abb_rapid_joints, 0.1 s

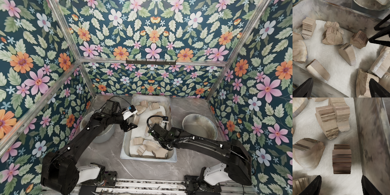R joints 60 85 62 -44 32 60, 244 -63 150, 62 1 -79, -8 -99 -8, 60. L joints -14 72 57 -36 38 34, 285 126 217, 32 -71 -63, -90 -43 2, 85. Camera -118 34 865, 69 2 -72, 4 -100 1
T_ROB_R: MoveAbsJ [60.1,85.1,62.0,-43.6,32.3,60.0], vmax, fine, tool0;
T_ROB_R: g_MoveTo 60.4;
T_ROB_L: MoveAbsJ [-13.8,71.8,57.3,-35.8,37.6,34.4], vmax, fine, tool0;
T_ROB_L: g_MoveTo 84.7;

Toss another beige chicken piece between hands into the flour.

T_ROB_R: MoveAbsJ [54.4,88.7,65.8,-45.4,22.8,55.5], vmax, fine, tool0;
T_ROB_R: g_MoveTo 61.4;
T_ROB_L: g_MoveTo 86.0;
